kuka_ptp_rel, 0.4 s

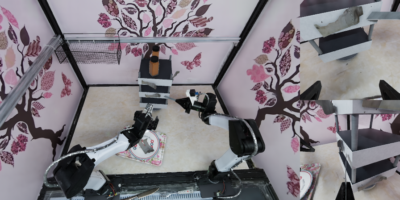R joints 0 95 46 41 -62 -6, 399 -154 207, 46 88 -8, 89 -46 -3, 2. L joints -49 82 46 9 -21 -6, 329 34 175, 83 -36 -42, -44 -89 -9, 93. Camera -112 80 870, 62 -7 -78, -9 -100 2

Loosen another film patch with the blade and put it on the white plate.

R: PTP_REL {A1 2.37, A2 3.09, A3 3.73, A4 -0.48, A5 -0.37, A6 -0.03}
R: GRIP(0.0)
L: PTP_REL {A1 1.13, A2 13.13, A3 5.68, A4 17.18, A5 -3.70, A6 1.61}
L: GRIP(93.4)
